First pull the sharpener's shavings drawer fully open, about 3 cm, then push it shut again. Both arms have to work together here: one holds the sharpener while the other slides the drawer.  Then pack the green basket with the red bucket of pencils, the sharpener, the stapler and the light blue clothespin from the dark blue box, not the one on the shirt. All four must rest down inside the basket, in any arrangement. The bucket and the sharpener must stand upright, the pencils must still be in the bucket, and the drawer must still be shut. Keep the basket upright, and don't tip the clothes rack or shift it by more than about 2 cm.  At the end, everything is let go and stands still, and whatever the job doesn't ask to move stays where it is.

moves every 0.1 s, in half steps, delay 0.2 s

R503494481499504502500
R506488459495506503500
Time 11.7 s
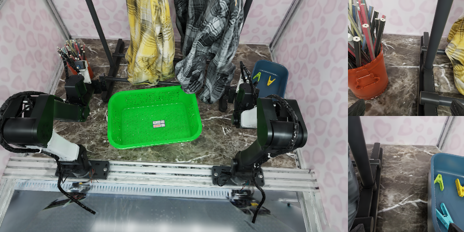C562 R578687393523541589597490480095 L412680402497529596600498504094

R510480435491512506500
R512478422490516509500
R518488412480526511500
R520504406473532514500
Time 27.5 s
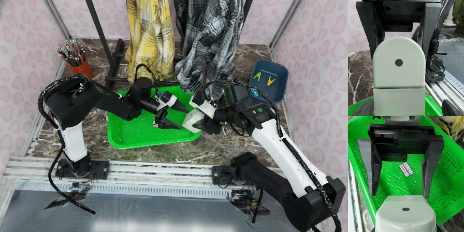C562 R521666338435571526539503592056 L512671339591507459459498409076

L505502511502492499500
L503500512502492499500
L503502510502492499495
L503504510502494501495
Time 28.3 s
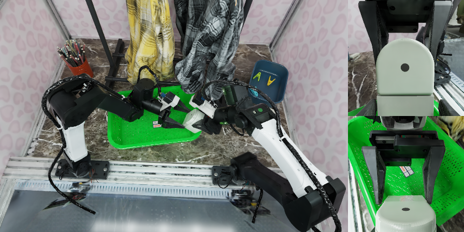C562 R521666338435571526539503592056 L515671340592507462462500408067

L498502499500500500492
L498502499500500500492
L498502499500500500492
L498502499500500500495
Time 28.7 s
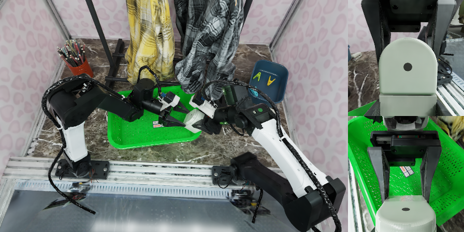C562 R521666338435571526539503592056 L516671340593507463463500407056

L498502499500502500495
L486498502500502500506
L475492507
L469488506
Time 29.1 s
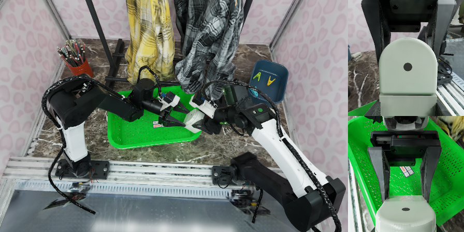C562 R521666338435571526539503592056 L516671340593507463463500407056

L465486507
L468488504
L478492502
L481492499
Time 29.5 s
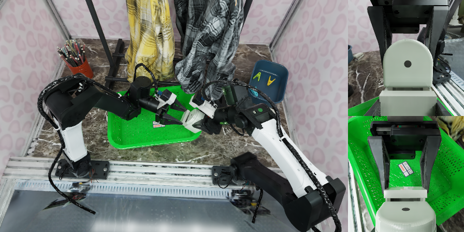C562 R521666339435571526539502592056 L512670342593506463463501407056

L480492501
L478490502
L476490502
L479492499
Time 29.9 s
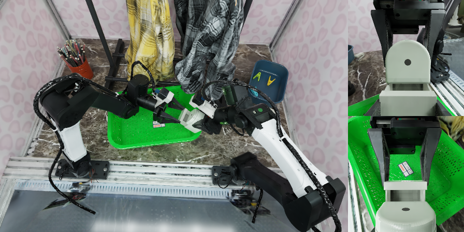C562 R521666339435571526539502592056 L511669343593506463463501407056

L485494498
L489496497
L489496497
L489496497
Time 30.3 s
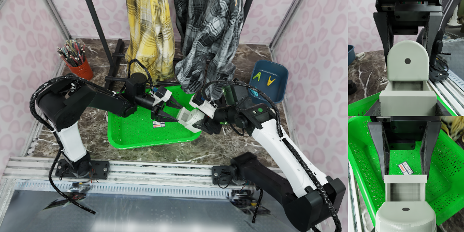C562 R521666339435571526539502592056 L509668343593506463463501407056

L491496496
L491498496
L491498496
L493500496
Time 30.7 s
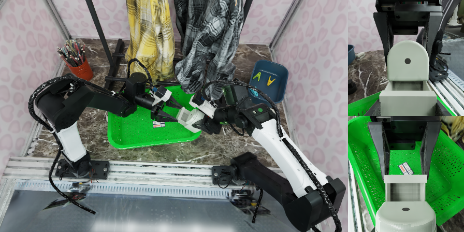C562 R521666339435571526539503592056 L508668343593507463463501407056

L493500496
L493500496
L506506492
L517512487
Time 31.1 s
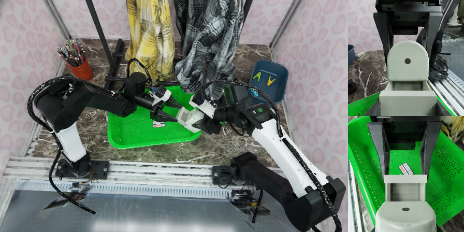C562 R521666339434571526539503592056 L508667343593507463463501407056

L527516485
L531520485
L535520484
L528516488
L526514489
L526514489
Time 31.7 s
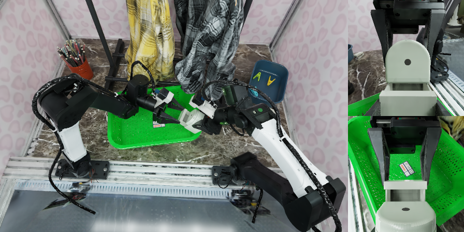C562 R521666338435572525539503592056 L511669342593507463463500407056

L530514488
L530516488
L528514488
L525512491
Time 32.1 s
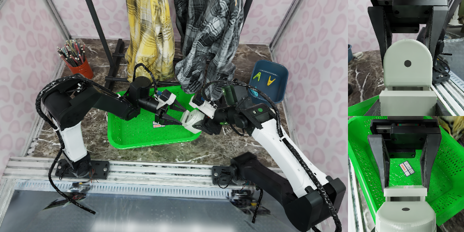C562 R521666338435572525539503592056 L513670341593507463463500407056

L519510493
L517510493
L515508494
L515508494
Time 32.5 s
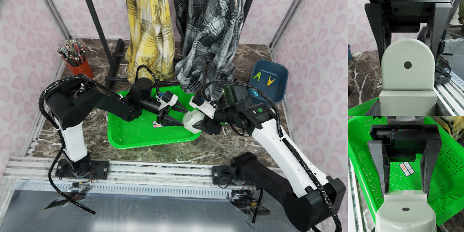C562 R521666338435572525539503592056 L514671340593507463463500407056

L515508494
L511508495
L507506496
L501504498
hold
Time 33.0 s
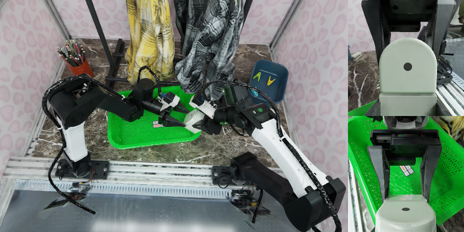C562 R521666338435572525539503592056 L516671340593507463463500407056

hold
hold
L499502498498500501520
L499502498498500501520
L500500500498500501512
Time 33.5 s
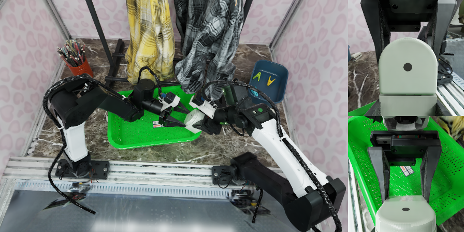C562 R521666338435572526539503592056 L516671340593507463463501407056

R502504493 L499492502
R502506491495500497490 L499492502
R502506491495500497490 L499492502
R502506491 L480484511
